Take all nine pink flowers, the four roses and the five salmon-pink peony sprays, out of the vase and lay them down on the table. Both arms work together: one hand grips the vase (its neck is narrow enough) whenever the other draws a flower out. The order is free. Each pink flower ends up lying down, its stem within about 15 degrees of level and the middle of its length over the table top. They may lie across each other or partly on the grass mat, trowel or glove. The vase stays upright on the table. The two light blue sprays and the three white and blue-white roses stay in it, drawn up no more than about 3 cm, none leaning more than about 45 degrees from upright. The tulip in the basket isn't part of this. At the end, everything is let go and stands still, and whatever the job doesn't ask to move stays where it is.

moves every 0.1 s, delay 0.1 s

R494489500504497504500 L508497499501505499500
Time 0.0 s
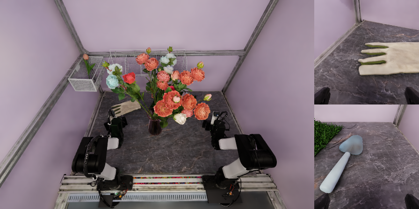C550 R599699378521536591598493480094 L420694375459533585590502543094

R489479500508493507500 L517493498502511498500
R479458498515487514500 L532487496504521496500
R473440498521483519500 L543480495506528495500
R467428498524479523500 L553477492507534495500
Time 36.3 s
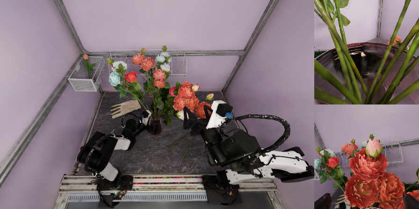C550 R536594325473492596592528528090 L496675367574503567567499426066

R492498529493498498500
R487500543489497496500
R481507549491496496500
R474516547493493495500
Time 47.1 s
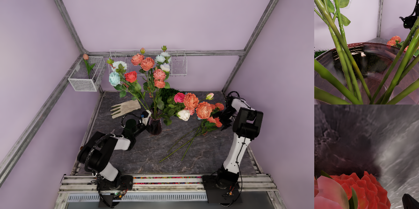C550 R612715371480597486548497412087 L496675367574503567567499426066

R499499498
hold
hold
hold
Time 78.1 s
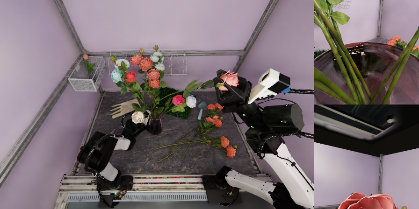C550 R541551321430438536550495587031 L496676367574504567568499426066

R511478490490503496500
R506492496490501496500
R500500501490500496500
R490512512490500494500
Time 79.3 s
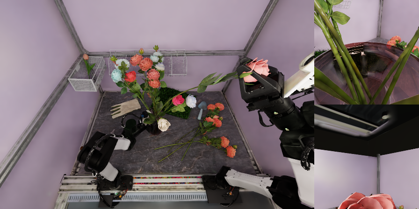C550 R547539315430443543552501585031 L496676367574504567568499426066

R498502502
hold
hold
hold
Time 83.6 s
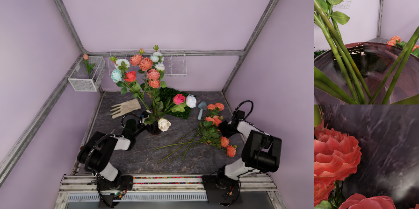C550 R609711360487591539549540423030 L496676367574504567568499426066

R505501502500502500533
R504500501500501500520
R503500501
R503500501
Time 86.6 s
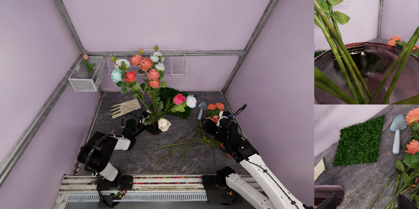C550 R570662348485548587583554485076 L496676367574504567568499426066

R461436490541498491505
R461430486541499492507
R461428482540500492505
R460428478538501493507
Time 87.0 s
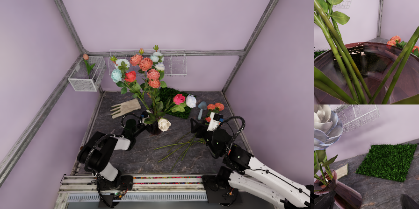C550 R551645343473515595588545518084 L496676367574504567568499426066

R462430475536501494505
R469436475531502496505
R475440474528503498500
R487450480521503501500
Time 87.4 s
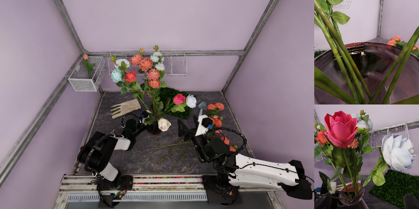C550 R533629335465488593590524537091 L496676367574504567568499426066

R496455484516503504500
R507464491511503506500
R508474494507502506500
R507485496504502505500
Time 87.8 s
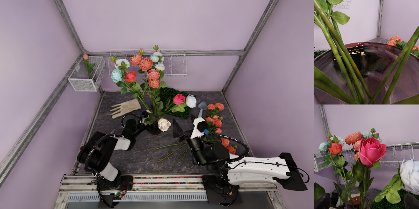C550 R529619331466475591591516538091 L496676367574504567568499426066

R505490497502501504500
R504492497501500504500
R504492497501500504500
R504493497501500503500
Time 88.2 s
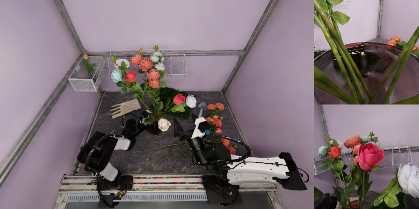C550 R529618331468473591591517538091 L496676367574504567568499426066

R503494498
R503496499
R502498500
hold
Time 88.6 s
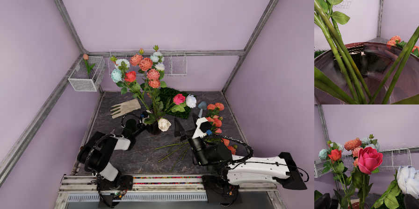C550 R530616330468471590591519538091 L496676367574504567568499426066

hold
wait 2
R496498509499499500500
R494495518
R487491533498498499500
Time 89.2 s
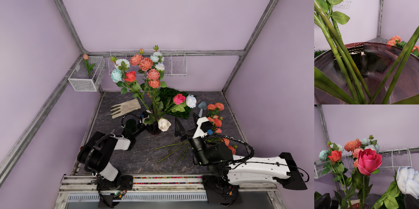C550 R531615331469471591591520537091 L496676367574504567568499426066

R479492543497496498500
R472496546497494497500
R469500543497493497500
R471504534497493497500
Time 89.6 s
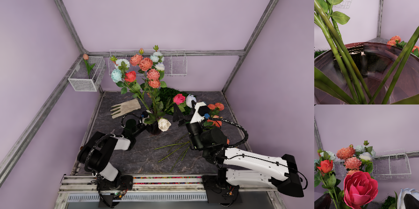C550 R529609345473471592592521534091 L496676367574504567568499426066

R475504528497493497500
R482503518498494499500
R488503513499495499500
R490505507499496499500
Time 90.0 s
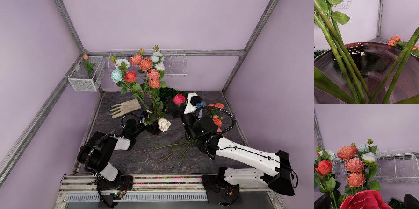C550 R523608353469473591591520537091 L496676367574504567568499426066

R493506505498497499500
R494506504498498500495
R495506504498499500495
R496506504498499500489
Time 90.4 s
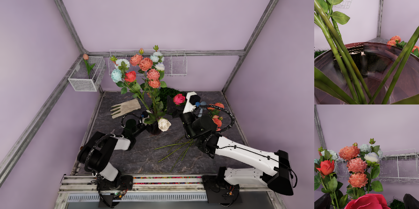C550 R522608354468473591590520538089 L496676367574504567568499426066

R496506504498499499489
R497505503499499499489
R498504503499499500489
R499502502500499500489
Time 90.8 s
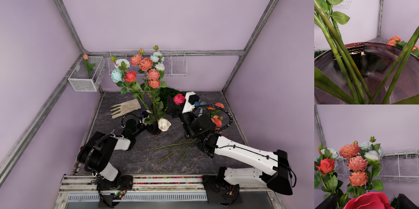C550 R521609354467474591590520539074 L496676367574504567568499426066

R499501501500500500489
R500501500500500500489
R500501499500500500489
R500500499500500500489
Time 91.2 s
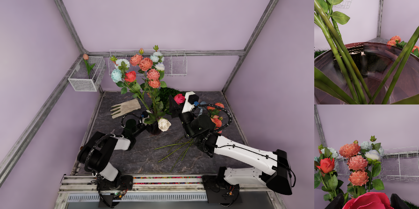C550 R521609355466474591590520539057 L496676367574504567568499426066

R500500499500500500489
R500500499500500500489
R500500500500500500489
R501500500500500500489
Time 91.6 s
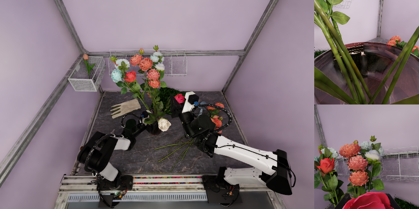C550 R521609355466474591590520539041 L496676367574504567568499426066

R501500500500500500489
R500500500500500500489
R500500499500500500489
R500500500500500500489
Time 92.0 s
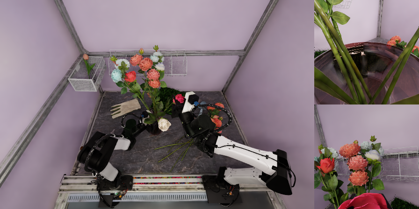C550 R521609355466474591590520539028 L496676367574504567568499426066

R501500500500500500489
R501500500500501500495
R500500500500500500495
R500500500500500500495
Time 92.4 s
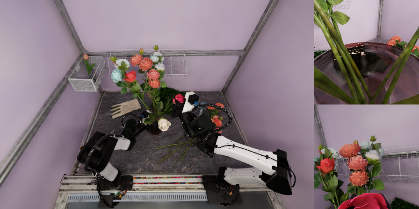C550 R521609355466474591590521539028 L496676367574504567568499426066

R501500500500501499505
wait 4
R502495500
R503490499
R506479496501502498500
R509471494502503498500
R512463492502504498500
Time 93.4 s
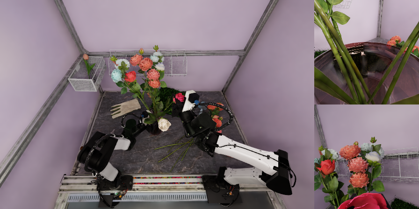C550 R521606355467474591590520539027 L496676367574504567568499426066

R515459490501504498500
R520455488501505499500
R524455487500505499500
R530456486500505500500
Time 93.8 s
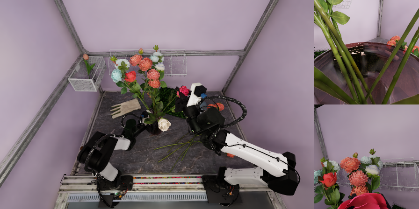C550 R525592352469472591591520537027 L496676367574504567568499426066

R534457486499505500500
R538459486498505501500
R539462485498505502500
R540467485497504503500
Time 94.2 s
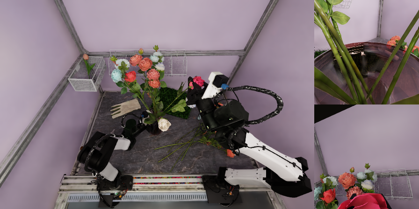C550 R535575347474469592591525534027 L496676367574504567568499426066

R540472484496503503500
R541475485494503504500
R543477485494503505500
R546483489493504507500
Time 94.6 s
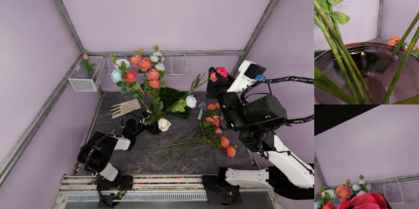C550 R550562341481468593590533530027 L496676367574504567568499426066

R548488492492505508500
R544505497488505509500
R538518501485504508500
R523529503485501505500
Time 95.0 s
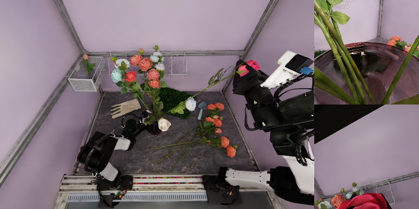C550 R567555337490471595587543522027 L496676367574504567568499426066

R512530502487499503500
R497525503490496500500
R491520504492496498500
R491515504495497497500
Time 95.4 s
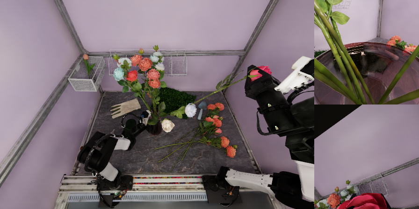C550 R575560336494479598585551516027 L496676367574504567567499426066

R492510503497497498500
R493507503498498499500
R493506503498498500500
R494505503
